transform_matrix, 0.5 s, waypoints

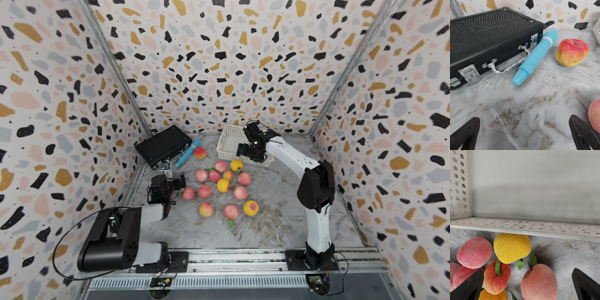R 449 -70 128, 34 15 -93, -17 -96 -22, 94. L 365 316 81, 91 2 -42, 5 -100 5, 94. Camera -57 65 790, 64 -2 -77, -1 -100 2
right matrix: 0.925 -0.175 0.337 0.449 -0.237 -0.960 0.151 -0.070 0.297 -0.220 -0.929 0.128; gripper: 0.094
left matrix: 0.415 0.047 0.909 0.365 0.064 -0.998 0.022 0.316 0.908 0.049 -0.417 0.081; gripper: 0.094

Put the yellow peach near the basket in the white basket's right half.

right matrix: 0.948 -0.199 0.249 0.446 -0.242 -0.958 0.154 -0.039 0.208 -0.206 -0.956 0.120
